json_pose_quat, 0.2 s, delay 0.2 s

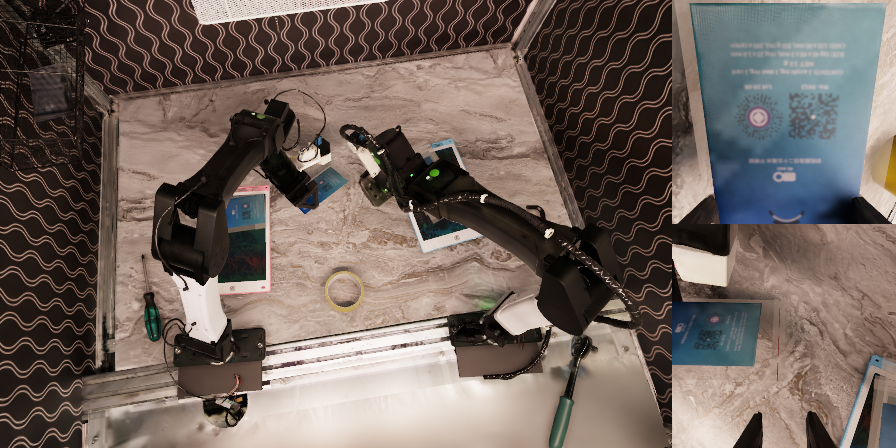R 329 -48 137, 47 33 -82, 59 -81 1, 26. L 318 98 78, -24 -38 -90, -73 -54 42, 75. Camera -25 36 918, 31 -1 -95, -7 -100 -2
{"right": {"position": [0.329, -0.048, 0.137], "rotation": [0.086, -0.906, -0.295, -0.290], "gripper": 0.026}, "left": {"position": [0.318, 0.098, 0.078], "rotation": [0.227, 0.876, -0.425, -0.027], "gripper": 0.075}}

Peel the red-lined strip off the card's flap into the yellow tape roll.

{"right": {"position": [0.329, -0.047, 0.126], "rotation": [0.088, -0.911, -0.291, -0.278]}, "left": {"gripper": 0.062}}
